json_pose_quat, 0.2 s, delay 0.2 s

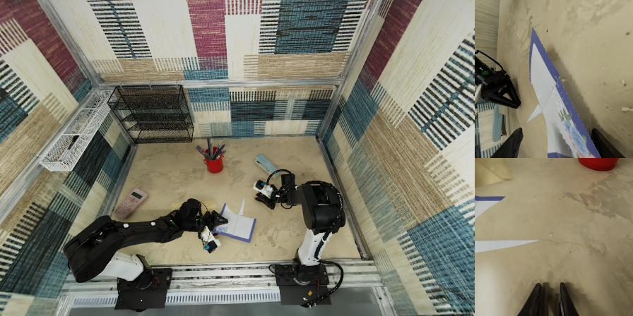R 336 -164 15, 32 74 -58, 92 -38 2, 17. L 181 10 52, 12 -79 -61, -37 53 -76, 69. Camera -132 -74 906, 63 1 -78, -2 -100 -2
{"right": {"position": [0.336, -0.164, 0.015], "rotation": [0.244, -0.737, -0.499, -0.384], "gripper": 0.017}, "left": {"position": [0.181, 0.010, 0.052], "rotation": [0.029, 0.195, -0.875, 0.443], "gripper": 0.069}}

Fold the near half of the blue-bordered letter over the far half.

{"right": {"position": [0.331, -0.167, 0.008], "rotation": [0.245, -0.748, -0.494, -0.368], "gripper": 0.018}, "left": {"position": [0.222, -0.012, 0.111], "rotation": [-0.008, 0.203, -0.864, 0.461], "gripper": 0.070}}
